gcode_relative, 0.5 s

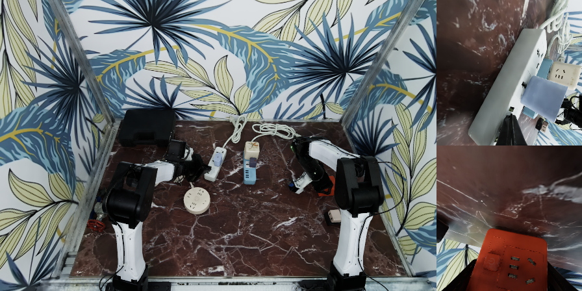R 361 -364 41, -14 -59 -80, 97 8 -23, 65. L 440 94 41, 36 -72 -60, 28 -53 80, 0. Camera -112 78 890, 62 -3 -78, -1 -100 2

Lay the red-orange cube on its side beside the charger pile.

T1 G91 G1 X-0.4 Y-0.3 Z-1.2 A-0.1 B0.5 C0.0 S89.3
